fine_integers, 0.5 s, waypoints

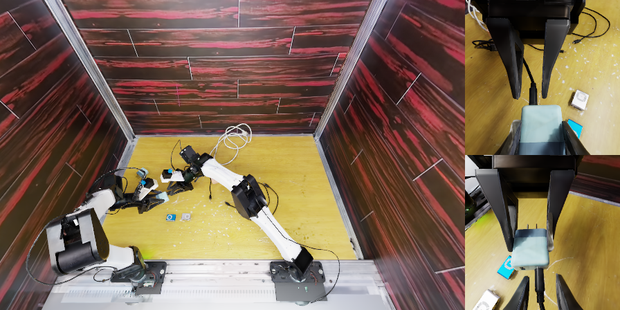R 303 217 109, -39 76 -51, 89 45 -1, 29. L 266 258 114, 38 -74 -55, -88 -47 3, 41. Camera -128 -64 891, 63 1 -78, 0 -100 -1
30251,21699,10925,-11458,-18481,-6350,2867,26622,25835,11351,20596,-12229,10836,4056

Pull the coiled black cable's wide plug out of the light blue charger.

29993,21688,10546,-11391,-18495,-6303,0,26742,25926,11447,20599,-12226,10876,0
